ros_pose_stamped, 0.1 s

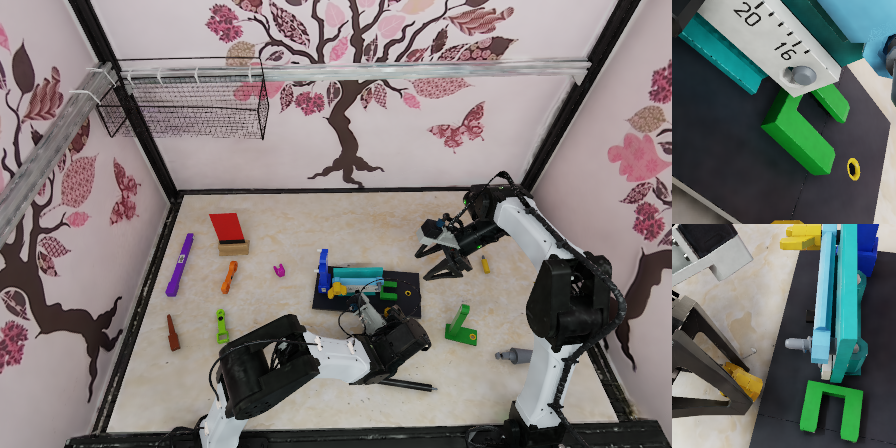R 346 -151 171, -13 76 -64, 99 11 -7, 60. L 281 -72 44, 81 -21 -55, 28 -68 68, 49. Camera -126 64 894, 64 -1 -77, -3 -100 0
right_pose: {position: {x: 0.3457, y: -0.1508, z: 0.1712}, orientation: {x: -0.613, y: -0.665, z: -0.258, w: 0.339}}
right_gripper: {position: 0.0597}
left_pose: {position: {x: 0.2813, y: -0.0724, z: 0.0441}, orientation: {x: 0.829, y: 0.295, z: 0.393, w: 0.268}}
left_gripper: {position: 0.0489}

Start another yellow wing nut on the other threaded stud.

right_gripper: {position: 0.0601}
left_pose: {position: {x: 0.2977, y: -0.0838, z: 0.0828}, orientation: {x: 0.728, y: 0.353, z: 0.458, w: 0.368}}
left_gripper: {position: 0.0063}
